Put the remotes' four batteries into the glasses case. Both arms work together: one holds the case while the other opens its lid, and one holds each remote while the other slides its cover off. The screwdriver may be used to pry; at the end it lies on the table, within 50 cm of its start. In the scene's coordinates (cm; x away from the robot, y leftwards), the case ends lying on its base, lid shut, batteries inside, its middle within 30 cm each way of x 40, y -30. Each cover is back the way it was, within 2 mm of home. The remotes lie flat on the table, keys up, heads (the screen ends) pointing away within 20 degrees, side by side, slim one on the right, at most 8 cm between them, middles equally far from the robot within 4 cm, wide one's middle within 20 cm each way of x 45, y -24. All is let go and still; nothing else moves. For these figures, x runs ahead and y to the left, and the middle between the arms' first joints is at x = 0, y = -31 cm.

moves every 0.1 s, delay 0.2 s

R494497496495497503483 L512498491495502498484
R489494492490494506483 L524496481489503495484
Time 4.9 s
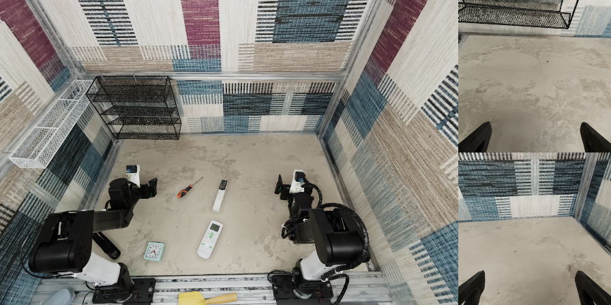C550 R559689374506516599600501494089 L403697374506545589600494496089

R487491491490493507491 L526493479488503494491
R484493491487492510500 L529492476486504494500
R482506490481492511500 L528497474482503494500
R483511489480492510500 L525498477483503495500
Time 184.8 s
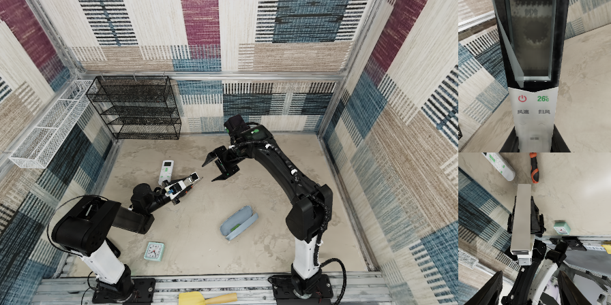C550 R473654354426567491554551433057 L453684364576508565552553433028

R492496510503502501500
R494495509504502501500
R496495508503502501500
R496496508504502501500
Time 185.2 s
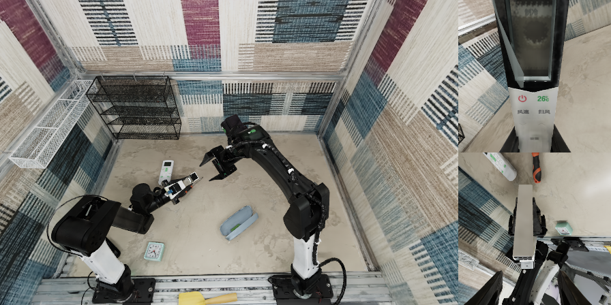C550 R472655355426567491554551433057 L453683364576508565552553433028

R496495508504502502500
R496496507503502502500
R497497505
R499498503
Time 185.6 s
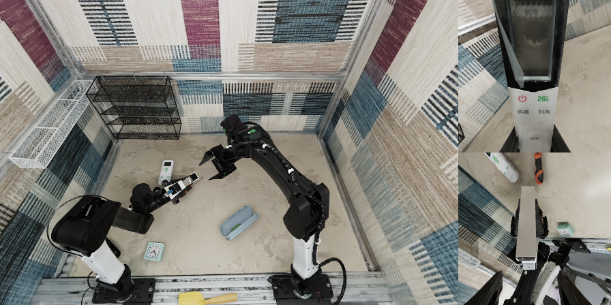C550 R471654356426567494553552433057 L453683364576508565552553433028

hold
hold
hold
hold
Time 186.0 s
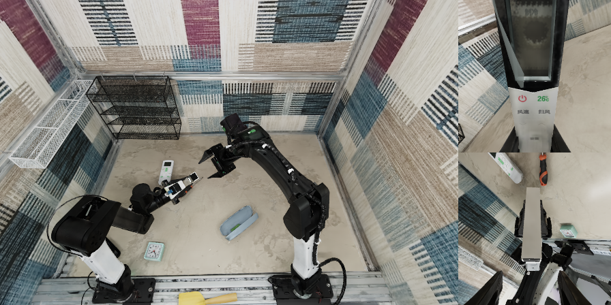C550 R470654357425566495552554433057 L453683364576508565552553433028

hold
hold
hold
hold
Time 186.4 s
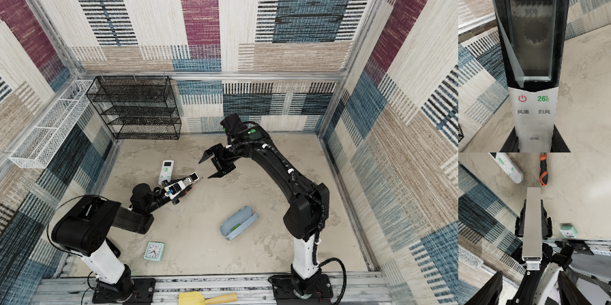C550 R470654357425566495552554433057 L453684364576508565552553433028

hold
R491505496
R482509493
R483510492
R483512493
R486512498
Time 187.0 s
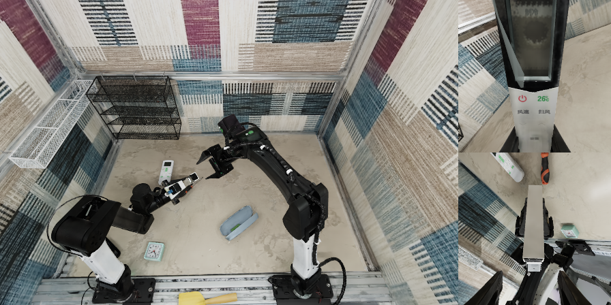C550 R466655355425566494553554434057 L453684364576509565552553433028

R487511499
R489510499
R491511500
R492512501
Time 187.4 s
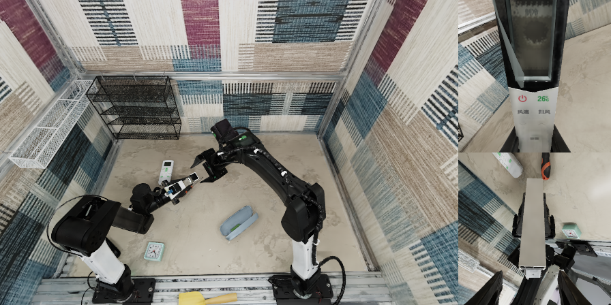C550 R462657354425566495552554434057 L453684364576509565552553433028

R492514501
R492515500
R492516500
R492517501
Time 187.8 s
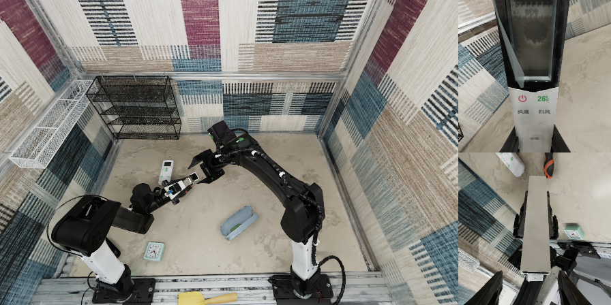C550 R460658354424565496551555434057 L453684364576509565552553433028

R494515501
R496513501
R498512501
R499511500
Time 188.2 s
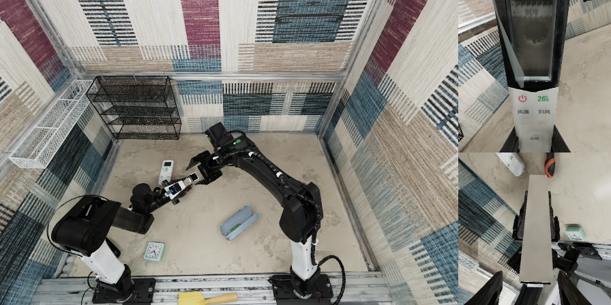C550 R459659354424565496551555434057 L453684364576509565552553433028

R499511500
R499510500
R499507500
R500503500
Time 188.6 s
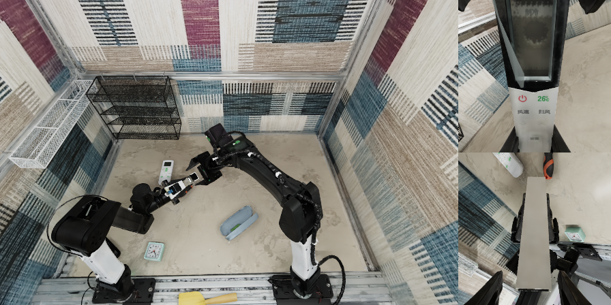C550 R458661354425566495552554434057 L453684364576509565552553433028

hold
hold
hold
R500499500501500500460
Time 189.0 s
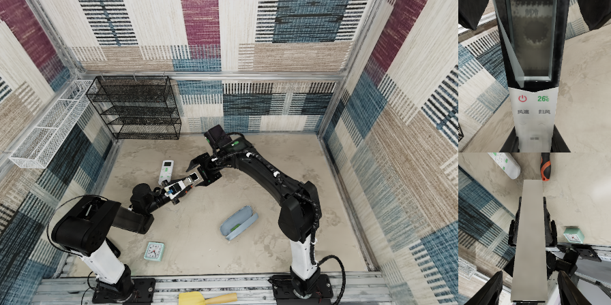C550 R458662354425566495552553433057 L453684364576509565552553433028

R500499500501500500460
R500499500501500500472
R500499499501500500483
R500499499501500500483
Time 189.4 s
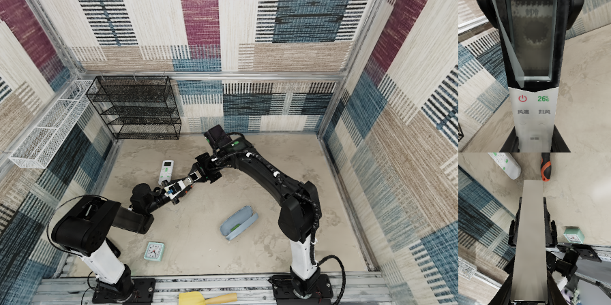C550 R458663354425566495552553433028 L453684364576509565552553433028

R500499499501500500483
R501498499
R501498500
R501498499
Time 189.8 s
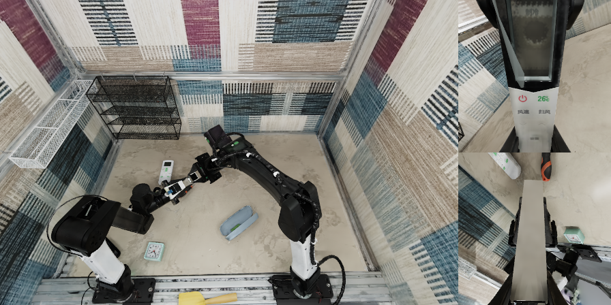C550 R458663354425566495552554434028 L453684364575509565552553433028

R501498499
R501498499
R501498499
R501498499
R501498499
R501498499
R501498499
R501498499
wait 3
L501500500500500500530
L501500500500500500530
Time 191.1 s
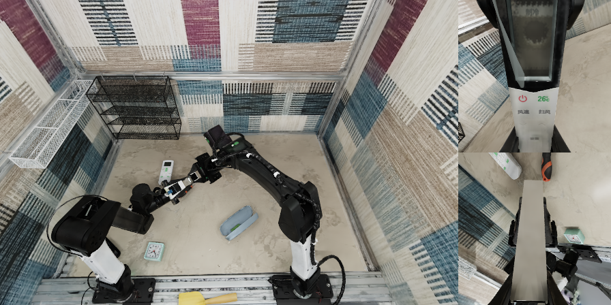C550 R458663354425567496552554434028 L453684364575508565552553433032

L500500501500500500519
R499496500
R498495500
R498496500
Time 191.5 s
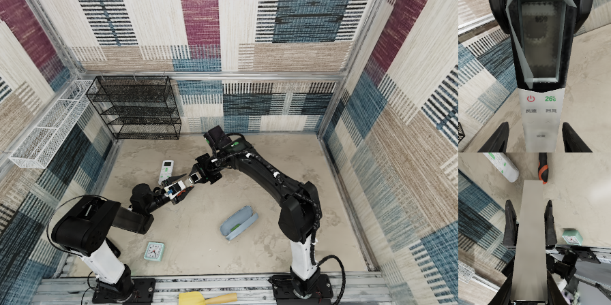C550 R459664354427568496553553433028 L453684364575508565552553433056

R498496500
R498496500
R498496500 L489499491499500499500
R498496500 L477498481498499499500
R498496501 L472498475
R499496501 L472499473490499497500
R499497502 L476503474481498495500
R499497502 L480507477474497494500
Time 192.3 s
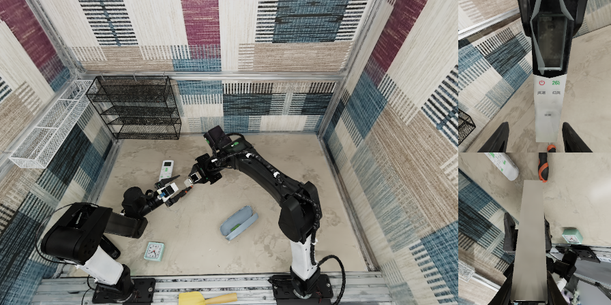C550 R459663353426567495553553433028 L445680360573506568555553436056

R499498502 L484514480469495493500
R498503497507496499490 L487524484464495492500
R498509493514493498490 L488528487461493491500
R497515489520489497490 L487524490462492491500
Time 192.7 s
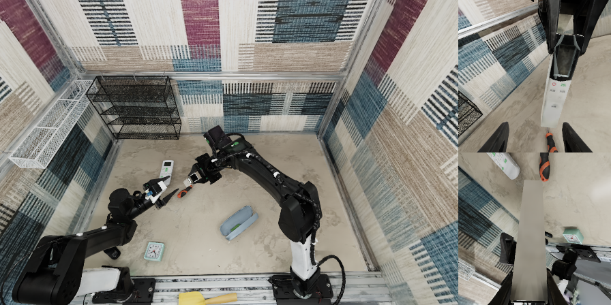C550 R458663354426567495553554435028 L440675355571512570561539431056

R496521487523488495490 L487517492464491491500
R495522491525488495490 L485515492466489492500
R496523495526488494490 L485516491466489492500
R497522496527489494490 L485516490466488492500
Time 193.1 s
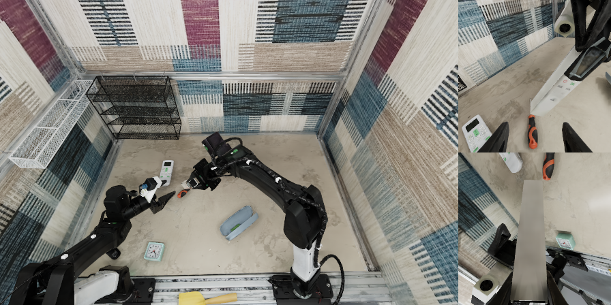C550 R457667347427568497561564453028 L436676352567526569569513429056

R496520497528489495490 L485515490466488492500
R496520496528488495490 L486514489467487492500
R496519497528488495490 L487513488468487492500
R495519498528488495490 L488514487469486492500
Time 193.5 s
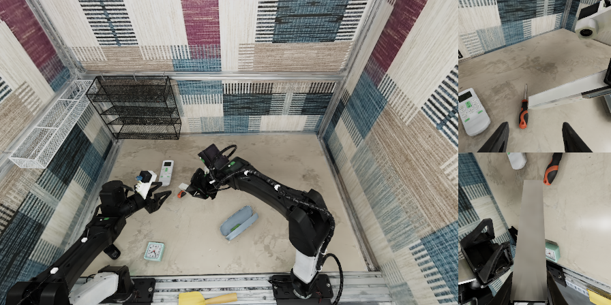C550 R457674342430571504569570481028 L432676351562541567577486438056

R495520497528489495490 L488513487469486492500
R495520497528489495490 L488512488470486493500
R495519497528489495490 L488511488470485493500
R495518498529489495490 L489512488470485493500
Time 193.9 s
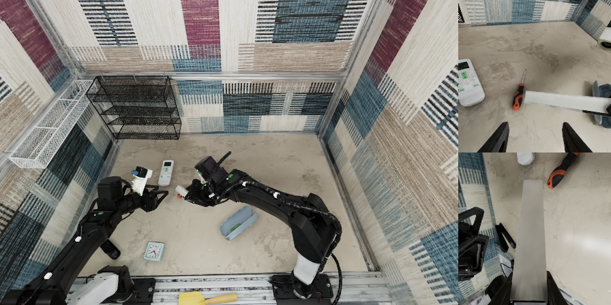C550 R456679338431572509573569504028 L430676349558552563582468452056

R495518499529489495490 L490515487469484494500
R495518498529489495490 L491516486469484494500
R495518499529490496490 L492516486470484495500
R495518499529490496490 L493516486470484495500
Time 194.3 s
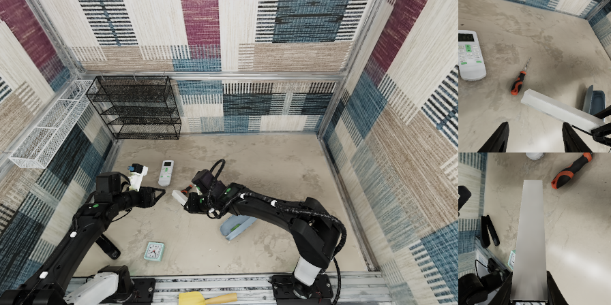C550 R455687333433572516572560534028 L427675347552564556585452476056

R494517499529490496490 L494516486470483496500
R493515499530490496490 L495516485471483497500
R493515498530491497490 L496516484471483498500
R494516498530491497490 L497517484471483499500
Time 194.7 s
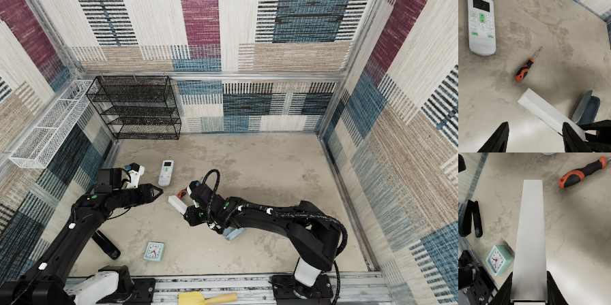C550 R454693329433571522569548554028 L426676346547573549584446498056

R494517499529492496490 L497517484471482500500
R493518500529492496490 L498518483471481502500
R493520499529493496490 L498519482471481503500
R494530498529493495490 L498520482472480505492
